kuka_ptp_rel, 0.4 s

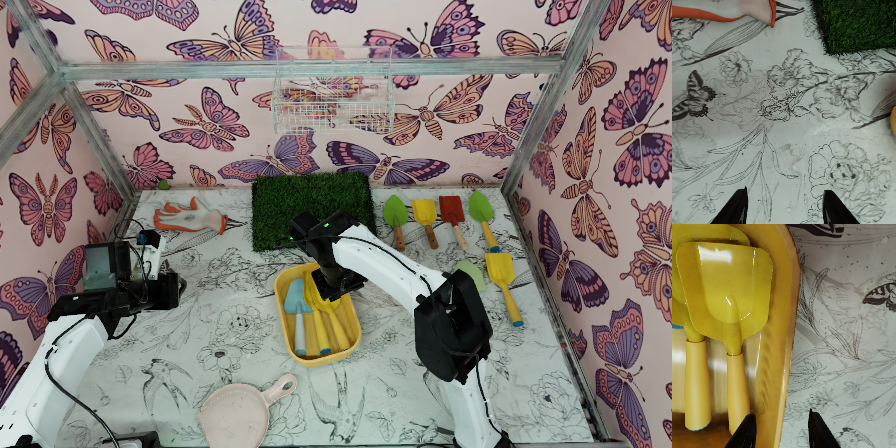R joints 41 118 105 -76 14 20, 328 -67 116, 16 -16 -97, 35 -91 21, 31. L joints 5 67 50 -35 12 5, 320 295 163, 62 -17 -76, -11 -99 13, 46. Camera -107 -40 888, 63 -1 -78, -2 -100 0

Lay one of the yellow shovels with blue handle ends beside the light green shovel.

R: PTP_REL {A1 0.42, A2 0.42, A3 0.33, A4 0.03, A5 0.06, A6 0.30}
R: GRIP(31.5)
L: GRIP(45.5)
